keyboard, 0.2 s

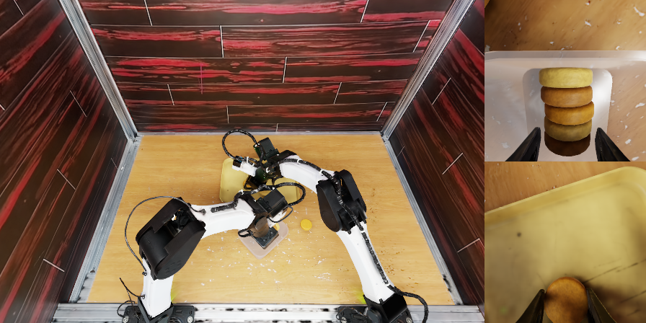R 14 866 581, -51 84 18, 35 1 93, 41. L 58 852 360, 17 97 15, 67 0 -74, 52. Camera 885, -1 78 62, 100 1 0

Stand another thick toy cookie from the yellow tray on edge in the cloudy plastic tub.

R> d4 r22 s10 k4 e3 j3 x6 L> a3 r32 s2 x1
